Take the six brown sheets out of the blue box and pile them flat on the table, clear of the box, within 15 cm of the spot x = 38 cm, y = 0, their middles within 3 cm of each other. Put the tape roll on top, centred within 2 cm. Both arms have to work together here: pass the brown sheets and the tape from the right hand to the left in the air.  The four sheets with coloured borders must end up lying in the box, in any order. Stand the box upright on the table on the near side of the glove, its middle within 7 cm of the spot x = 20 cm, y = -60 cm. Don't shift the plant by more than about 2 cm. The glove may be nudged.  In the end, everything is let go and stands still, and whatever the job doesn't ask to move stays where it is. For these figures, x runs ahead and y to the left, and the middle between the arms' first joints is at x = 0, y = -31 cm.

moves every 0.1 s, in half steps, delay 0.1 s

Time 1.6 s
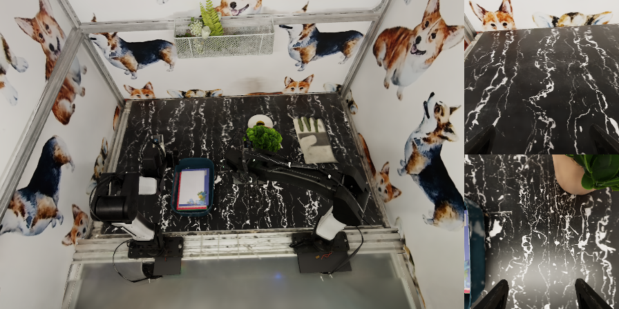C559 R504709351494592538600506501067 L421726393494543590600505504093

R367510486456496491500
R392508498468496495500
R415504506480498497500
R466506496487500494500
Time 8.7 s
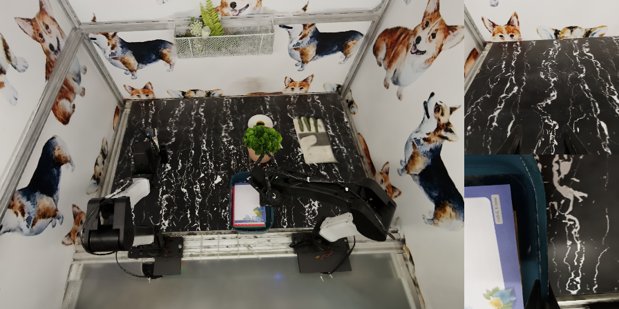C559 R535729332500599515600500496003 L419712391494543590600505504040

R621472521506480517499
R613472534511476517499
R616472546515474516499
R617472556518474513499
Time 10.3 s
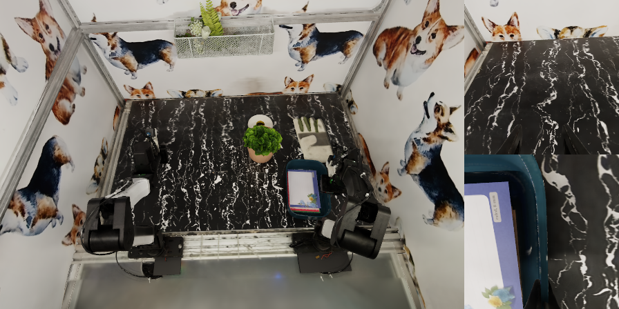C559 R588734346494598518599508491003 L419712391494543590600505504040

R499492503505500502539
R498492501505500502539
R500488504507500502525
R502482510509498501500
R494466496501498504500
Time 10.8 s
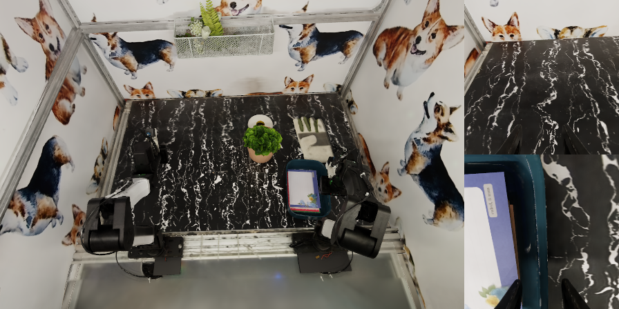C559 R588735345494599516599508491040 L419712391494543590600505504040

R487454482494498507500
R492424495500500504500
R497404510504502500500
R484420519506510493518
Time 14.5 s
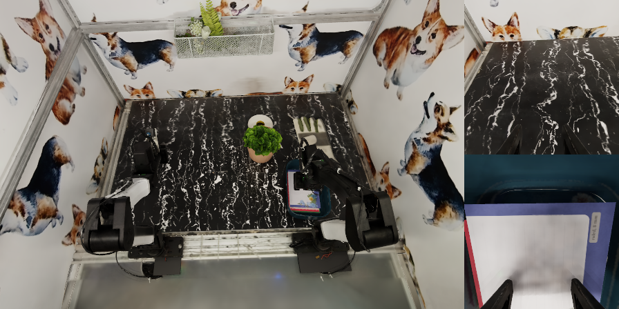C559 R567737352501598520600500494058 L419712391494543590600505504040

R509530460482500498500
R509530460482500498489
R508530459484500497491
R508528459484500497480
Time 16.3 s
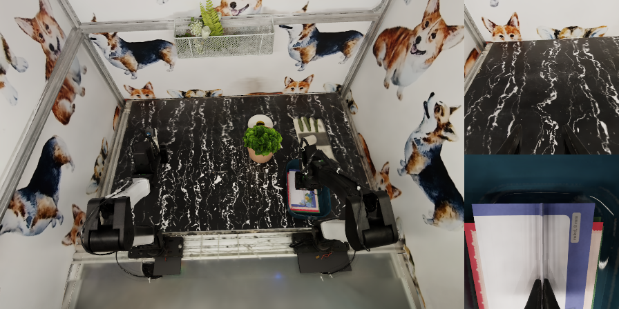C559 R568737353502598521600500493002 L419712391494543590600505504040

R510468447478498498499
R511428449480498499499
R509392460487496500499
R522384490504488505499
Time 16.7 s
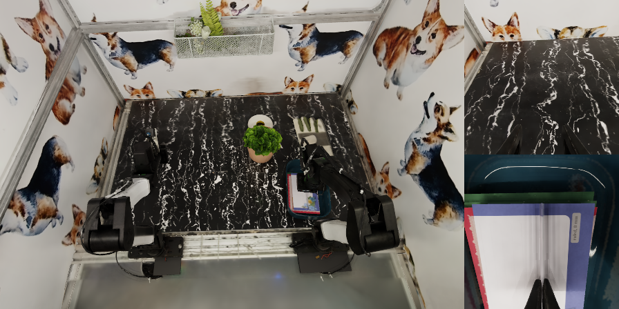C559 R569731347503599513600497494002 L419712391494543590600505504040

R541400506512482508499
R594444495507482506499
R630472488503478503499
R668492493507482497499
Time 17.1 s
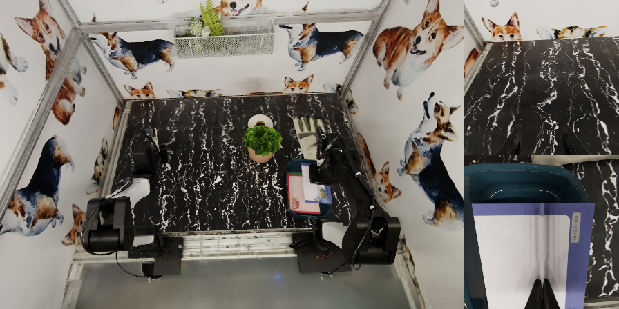C559 R580718349502598519600500492002 L419712391494543590600505504040

R681498505514480493499
R660530517515484490499
R638558525518488487499
R581590527515486490499
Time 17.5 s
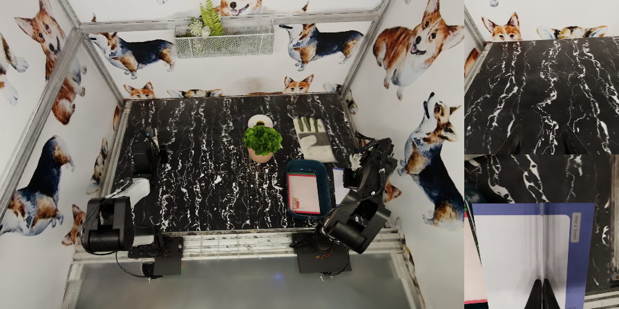C559 R609721345504598518599498486002 L419712391494543590600505504040

R540612521512488493499
R503598507506488500499
R490574497502492506499
R495534504505494502499
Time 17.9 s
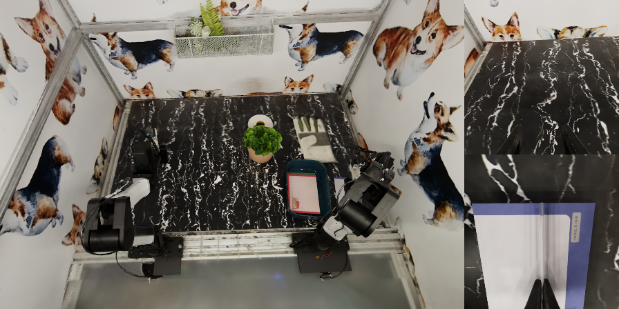C559 R613739343502599516599499489002 L419712391494543590600505504040

R500514511507496502499
R500502511509496501499
R498500507505498502499
R495502504506498504499
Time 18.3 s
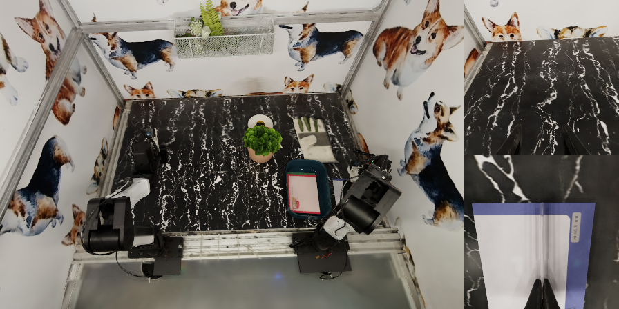C559 R613742344503599516599499490002 L419712391494543590600505504040

R495502504504498505499
R494502502
R496500501
hold
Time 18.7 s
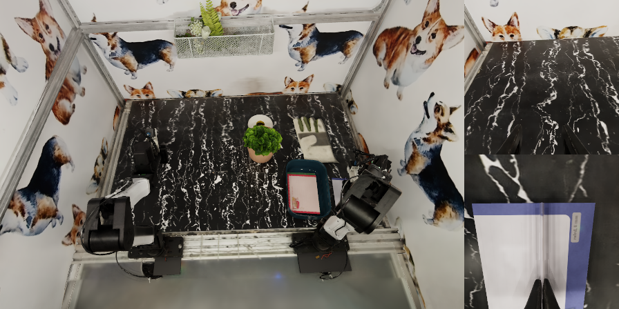C559 R612742344501598518600500491002 L419712391494543590600505504040

hold
hold
R499500498500500500540
R499502498499500498540
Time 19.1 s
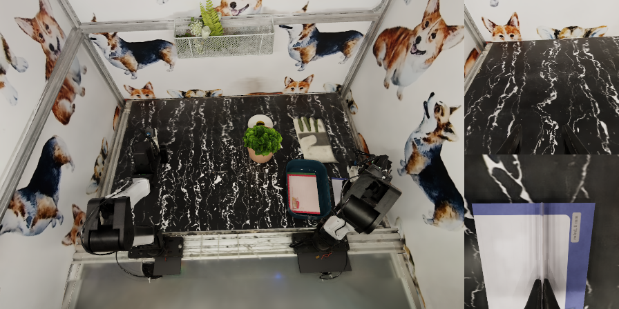C559 R612742345501598519600501492009 L419712391494543590600505504040

R499500498499500498540
R500500500499500498518
R489484489495500504511
R478470474489500511500
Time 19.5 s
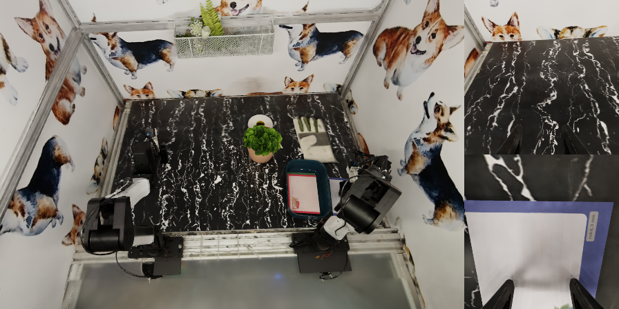C559 R612743344500598518600501492057 L419712391494543590600505504040

R476426477488502509500
R479386484492504507500
R467378502497510497500
R445394506498518494500
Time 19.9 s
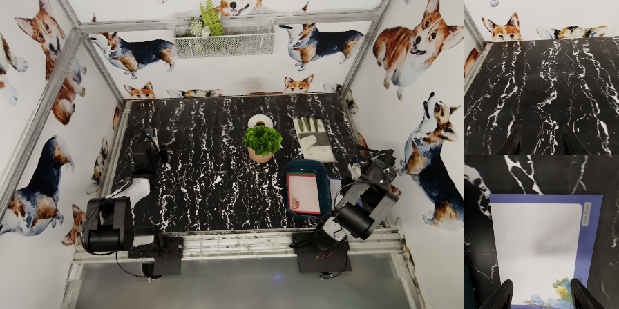C559 R611732343499599517600503491058 L419712391494543590600505504040

R391438511498520494500
R363466517500524496500
R347486519500520496500
R347498513499522498500
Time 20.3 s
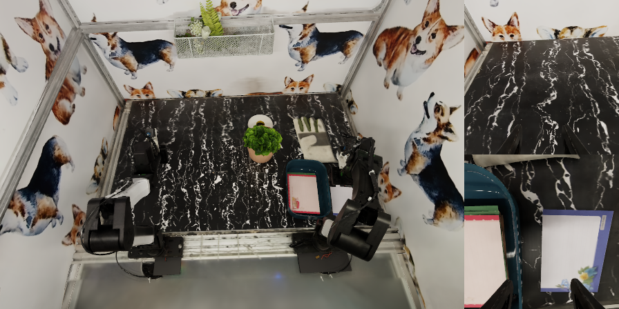C559 R592721349502598520600500494058 L419712391494543590600505504040

R379502507497516499500
R408500507498512501500
R456500503499514498500
R487496505501514497500
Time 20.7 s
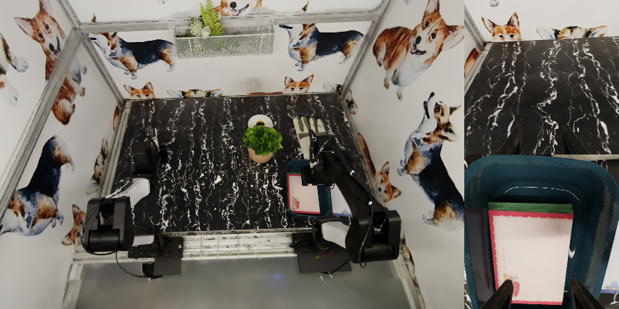C559 R570722349499598517600501497058 L419712391494543590600505504040

R503490507505512496500
R505490509504510494500
R505490509504506494500
R505490509504504494500
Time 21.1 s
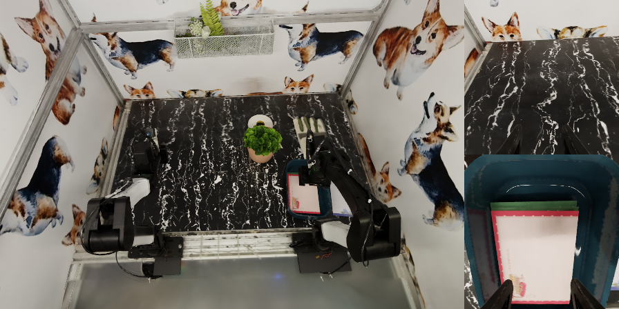C559 R569722349500599517600501493058 L419712391494543590600505504040

R505490509
R503492507
R501496504
hold
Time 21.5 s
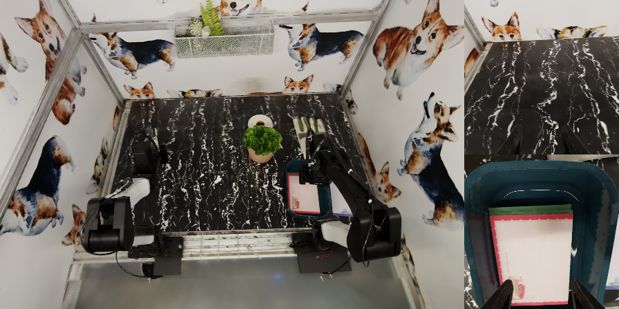C559 R569721350502598519600499492058 L419712391494543590600505504040

hold
hold
R491512493503500503500
R482522487510502503500
R479554489512498504500
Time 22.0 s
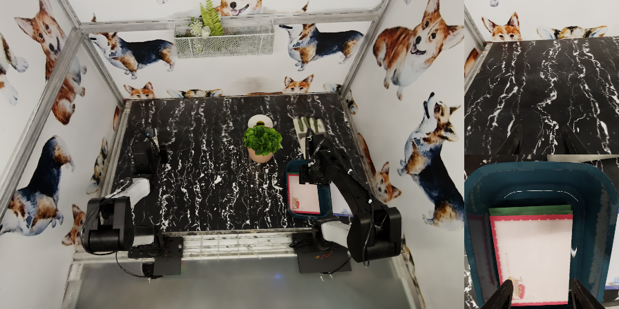C559 R569721350502598519600499492058 L419712391494543590600505504040

R481580494512498504500
R493586498505500502500
R497578499503500501500
R500552500500500500500
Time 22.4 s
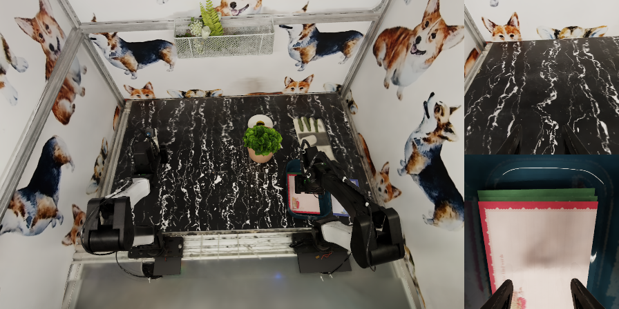C559 R567733346502598519600500494058 L419712391494543590600505504040

R502534493500500500500
R504528483493500498500
R507534467489500498500
R507530467487500499500
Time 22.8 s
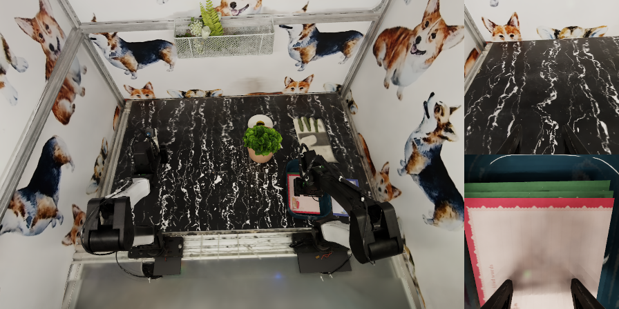C559 R567737346502598518600499494058 L419712391494543590600505504040

R507528467489500498500
R506526470489500498495
R506526470489500498495
R506526470489500498489
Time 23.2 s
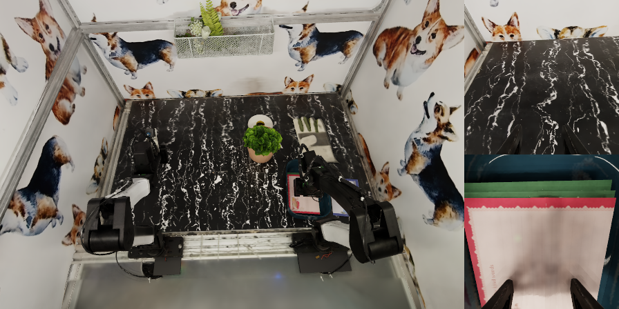C559 R567738346502598519600500494055 L419712391494543590600505504040

R508526469489500498492
R508526469489500498480
R508524469489500498484
R508522469487500499461
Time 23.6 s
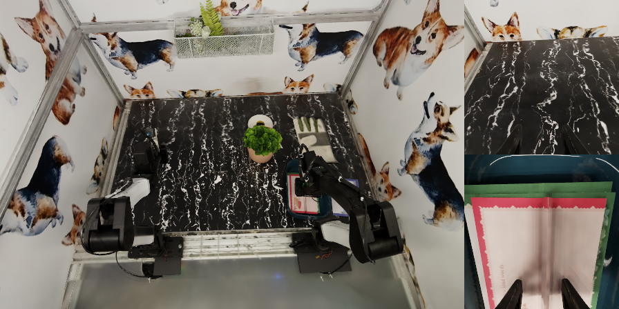C559 R567738346501598520600500494035 L419712391494543590600505504040

R507522467486500497469
R508510476490500497488
R504496483493500498500
R507480474487498499500
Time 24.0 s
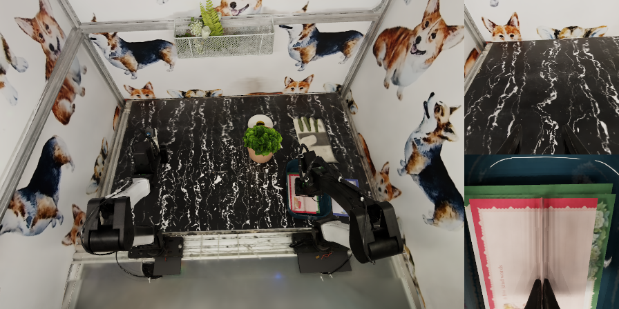C559 R567738346502598520600500493002 L419712391494543590600505504040

R509466462482496496500
R510426471485496499499
R510390486490494502499
R525382514504488505499
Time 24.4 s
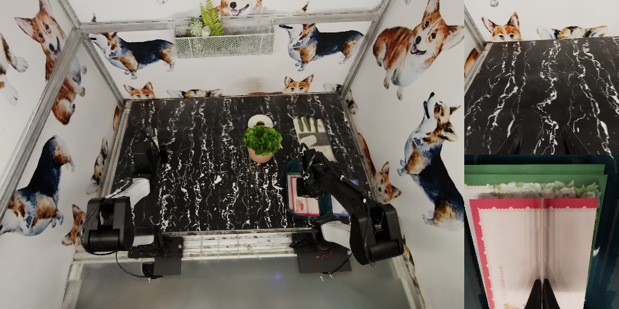C559 R568732343503599513600498494002 L419712391494543590600505504040

R540398528511482507499
R592442512508480505499
R629470501508478504499
R667490501510482498499
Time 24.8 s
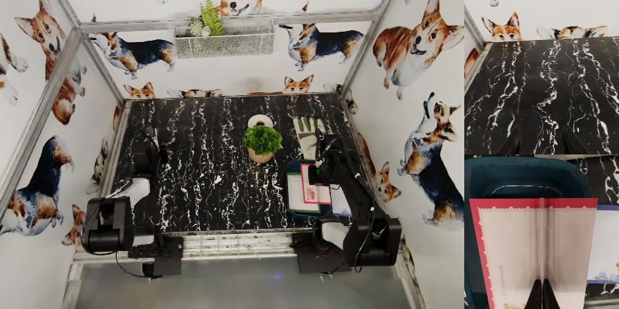C559 R579718348502598518600499492002 L419712391494543590600505504040

R682494513515480494499
R662526523515482490499
R644554531518486487499
R583586529517484487499
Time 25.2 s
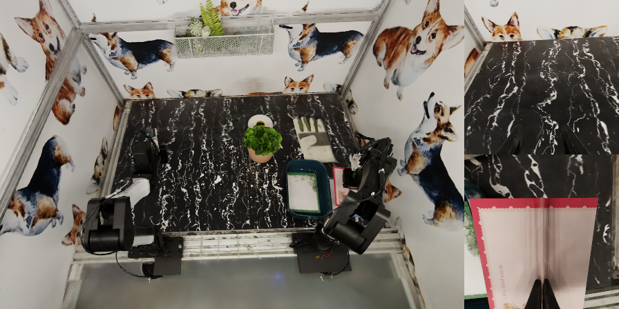C559 R608721345504598517599499485002 L419712391494543590600505504040

R543610524514488493499
R505598509507490502499
R494576500502492506499
R498536507508494504499
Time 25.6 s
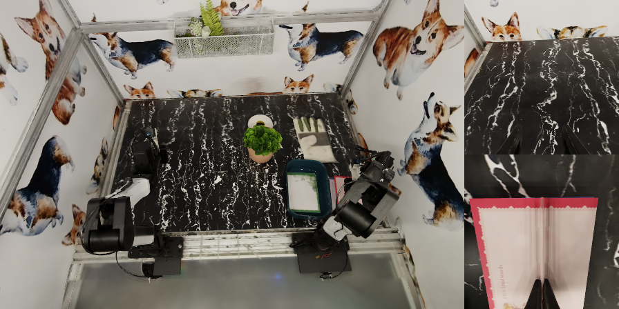C559 R613739343502599515599499489002 L419712391494543590600505504040

R500514513509494501499
R503500514509496501499
R500498513509496501499
R499500509507496502499
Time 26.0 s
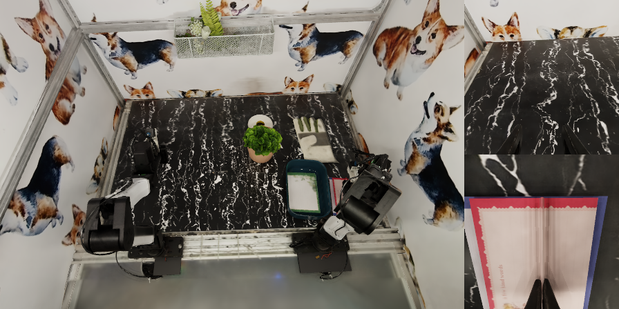C559 R613742343502599515600499490002 L419712391494543590600505504040

R499498509507496502499
R498500505505498502499
hold
hold
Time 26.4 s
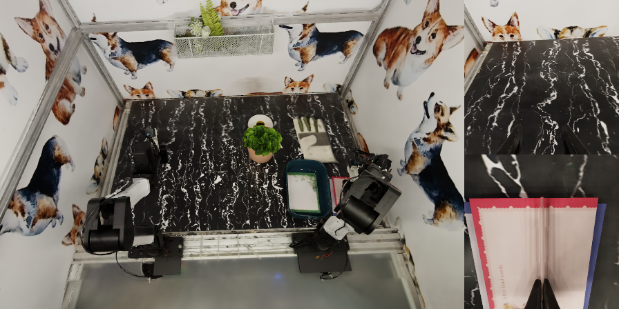C559 R613742345502598518600500492002 L419712391494543590600505504040

hold
R499500498500500500540
R500500500500500500540
R500500500500500500540
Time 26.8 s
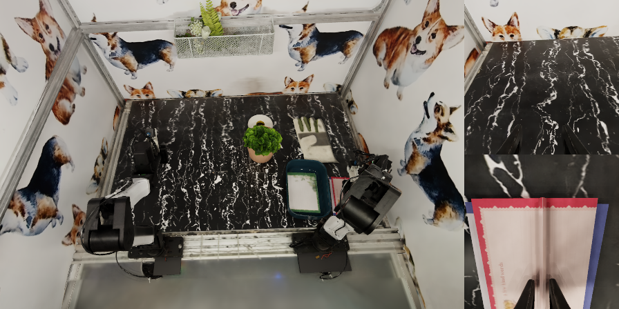C559 R612742344501598519600501492028 L419712391494543590600505504040

R500498500500500500518
R489484487493500505511
R477472472487500511500
R474428476489502511500
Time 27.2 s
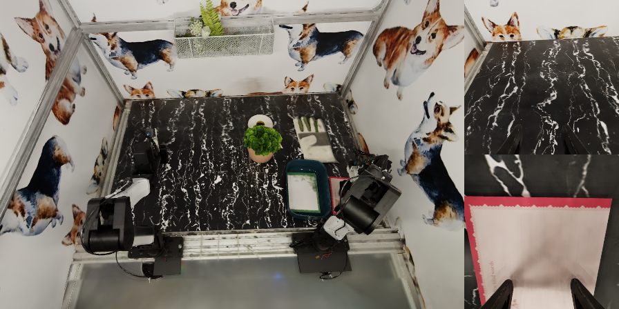C559 R612742344500598517600502492058 L419712391494543590600505504040

R477390485492504507500
R462382501497512499500
R438398506498518494500
R386442510497520497500
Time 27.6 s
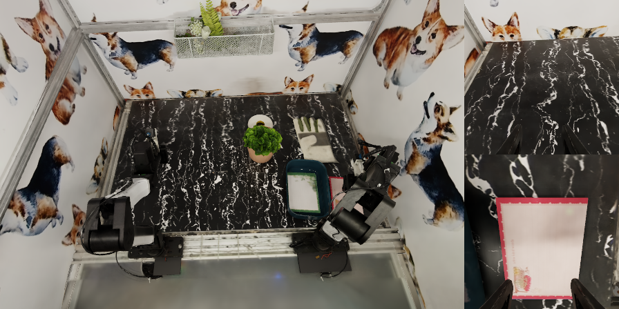C559 R609727345501598518600501491058 L419712391494543590600505504040

R361468516499522496500
R346486517499520496500
R348498510499522496500
R382502504497516499500
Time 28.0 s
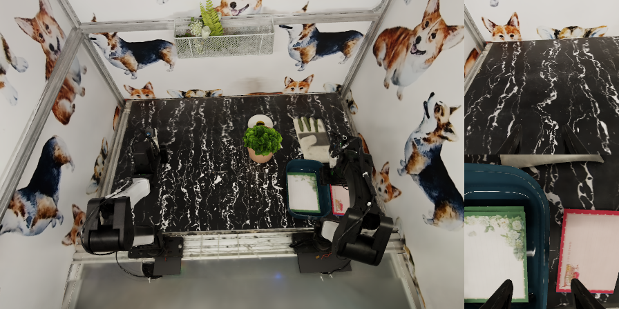C559 R584721349500598520600501496058 L419712391494543590600505504040

R414500504497512499500
R463500503499514496500
R489498504500514494500
R503492507502512495500
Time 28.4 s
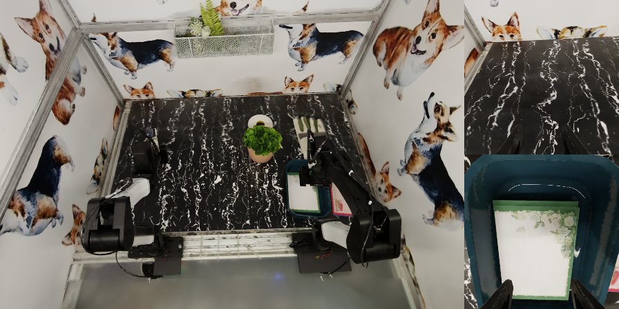C559 R569722349499599517600502496058 L419712391494543590600505504040

R507492508502510495500
R507492508502506495500
R507492508502506495500
R505492507502504495500
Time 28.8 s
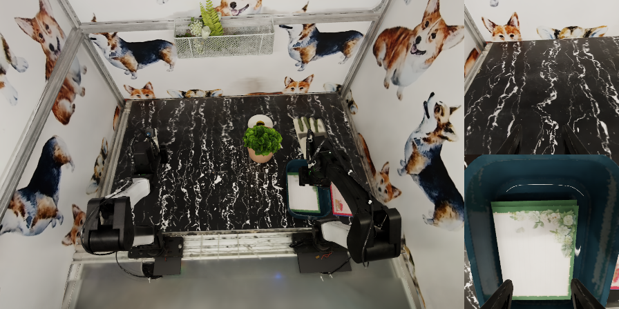C559 R569722349500599517600501493058 L419712391494543590600505504040

R502492506
R501496502
hold
hold
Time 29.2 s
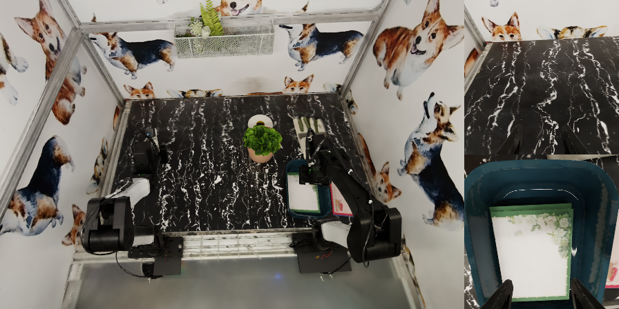C559 R569721350502598518600499491058 L419712391494543590600505504040

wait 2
R495510508507500502500
R492522518514500503500
R487556511514498503500
R485584501511498502500
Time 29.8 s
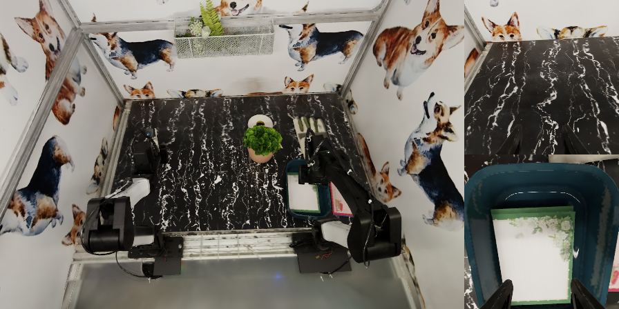C559 R569723351502598520600500491058 L419712391494543590600505504040

R488588492507496502500
R493578492504498500500
R499552496503500501500
R502534493498500501500
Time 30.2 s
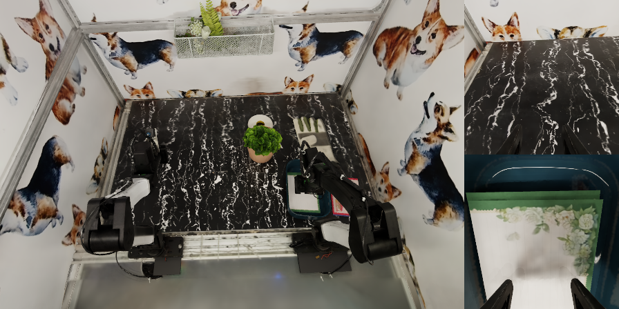C559 R568736347502598519600499493058 L419712391494543590600505504040

R504528483494500500500
R506532470487500499500
R507530467487500499500
R507528467489500498500
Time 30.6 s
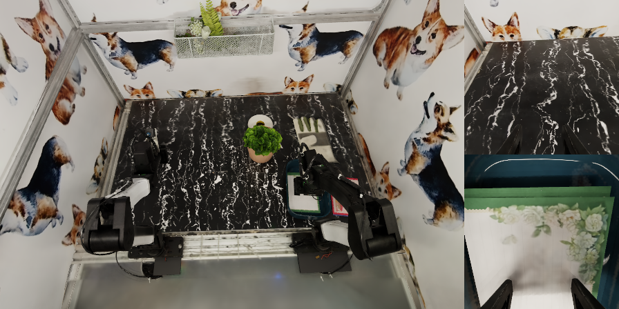C559 R567738347502598518600499493058 L419712391494543590600505504040

R507528467489500498495
R506526470489500498495
R506526470489500498489
R508524469489500498491
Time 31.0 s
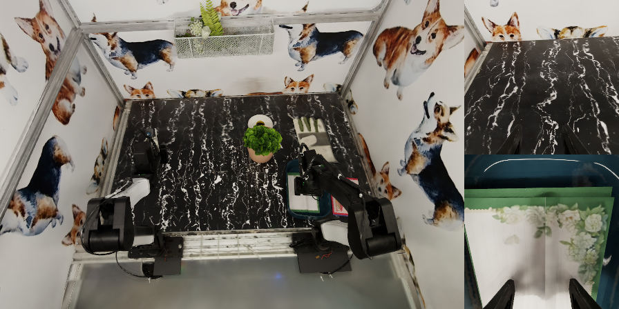C559 R567738347502598519600499494053 L419712391494543590600505504040

R508526469489500498480
R508526469489500498484
R507524467489500498462
R509522467487500499469
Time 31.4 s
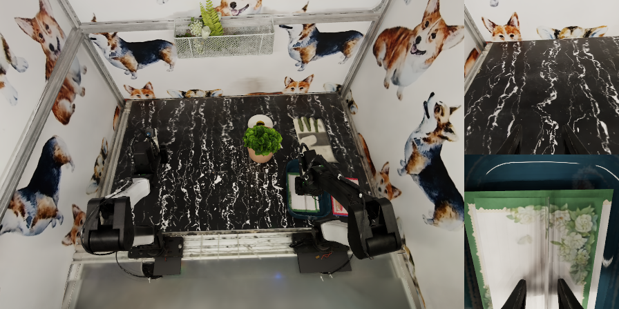C559 R567739348501598520600500494022 L419712391494543590600505504040

R507510474490500497488
R504496482492500501500
R506482470487498499500
R510468458480496499500
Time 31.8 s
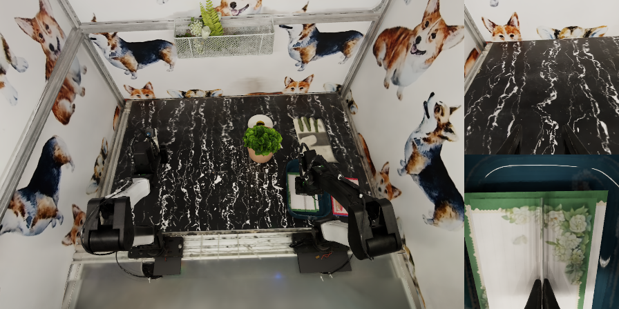C559 R568738347502598520600499493002 L419712391494543590600505504040

R509426462483496500499
R507388478488494502499
R521378509505490507499
R535392525512484508499
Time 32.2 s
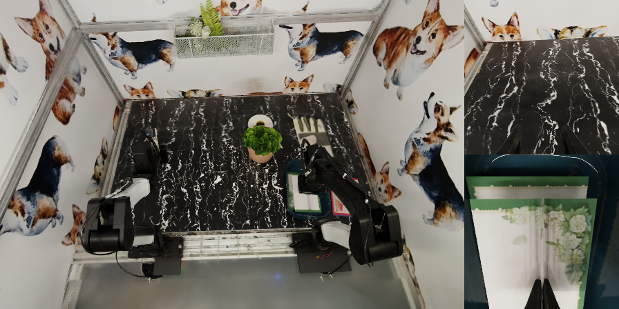C559 R569727345503599514600498495002 L419712391494543590600505504040

R589438509508482505499
R623468499506478504499
R666490498510482498499
R681494511517480494499
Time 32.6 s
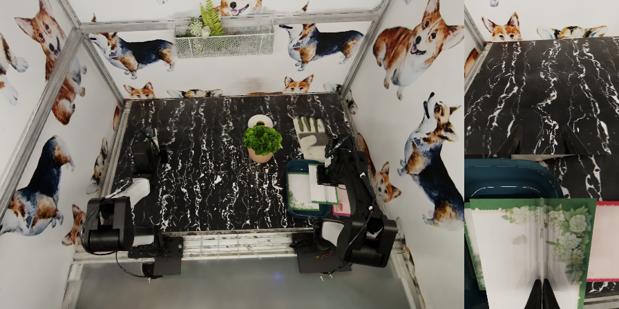C559 R586718347502598517599500490002 L419712391494543590600505504040

R664524522517482489499
R644552531518486487499
R587584532517484487499
R543608524514486493499
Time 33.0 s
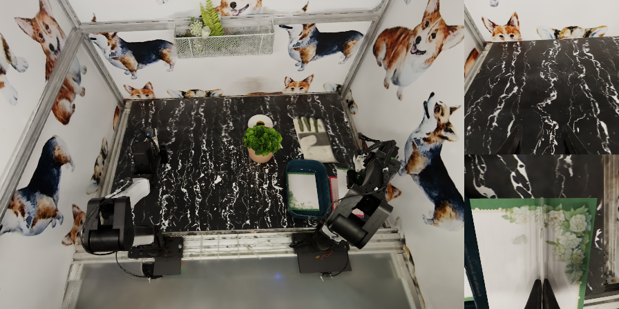C559 R612725345505598518599498486002 L419712391494543590600505504040

R505594509506488500499
R492570501504492505499
R497530510507494502499
R502510512509496501499
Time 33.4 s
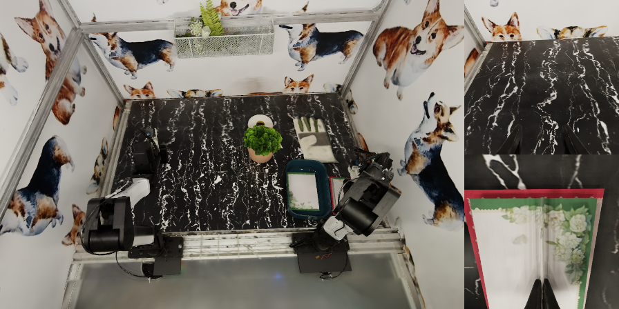C559 R612740343502599514599500490002 L419712391494543590600505504040

R503500514509496501499
R500500511507496502499
R497500510507496502499
R499498509507496502499
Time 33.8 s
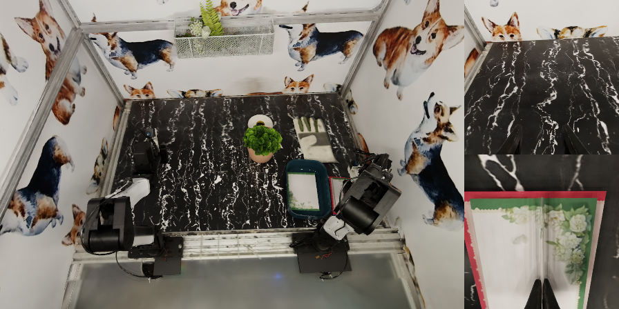C559 R613741343502599516599499490002 L419712391494543590600505504040

R498498507505498502499
R497500503
hold
hold
